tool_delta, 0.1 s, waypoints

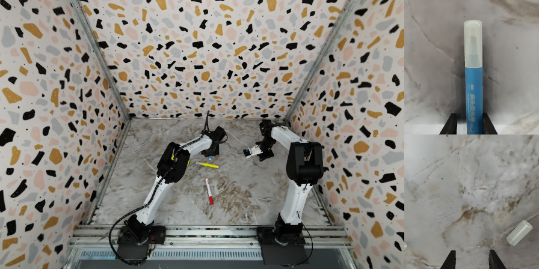R 342 813 516, -1 100 -1, -18 1 98, 33. L 55 860 574, 0 95 33, 100 0 0, 25. Camera 875, 1 77 64, 100 -1 0

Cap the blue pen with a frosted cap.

R499500499500500499501 L507500481500501498500
